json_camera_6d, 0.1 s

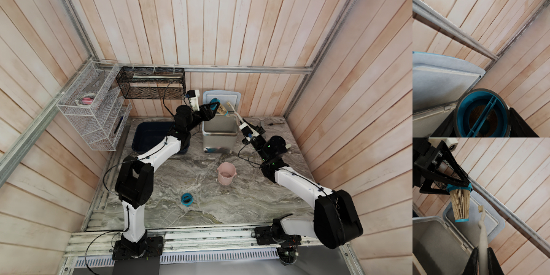R 166 -69 749, -48 -79 38, 74 -60 -30, 9. L 35 -153 782, 71 -60 36, 50 7 -86, 56. Camera 865, 3 -62 -79
{"right": {"position": [0.166, -0.069, 0.749], "rotation": [-0.466, -0.137, -0.874, 0.742, -0.599, -0.302], "gripper": 0.009}, "left": {"position": [0.035, -0.153, 0.782], "rotation": [-0.494, -0.795, -0.353, 0.503, 0.070, -0.862], "gripper": 0.056}}

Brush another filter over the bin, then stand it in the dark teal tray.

{"right": {"position": [0.150, -0.065, 0.740], "rotation": [-0.432, -0.107, -0.896, 0.731, -0.623, -0.278], "gripper": 0.000}, "left": {"position": [0.053, -0.144, 0.781], "rotation": [-0.491, -0.785, -0.378, 0.541, 0.066, -0.839], "gripper": 0.015}}
